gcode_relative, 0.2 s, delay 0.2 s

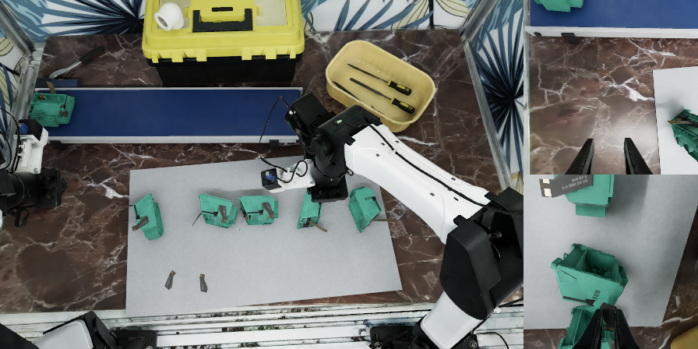R 289 -113 108, 4 1 -100, 100 8 4, 13. L 288 393 143, 42 -1 -91, 0 -100 1, 31. Camera -4 6 871, 39 -1 -92, -2 -100 0

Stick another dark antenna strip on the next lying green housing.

T1 G91 G1 X-0.1 Y0.4 Z0.5 A0.0 B0.0 C0.0 S10.1
T2 G91 G1 X0.0 Y0.0 Z0.0 A0.0 B0.0 C0.0 S31.0
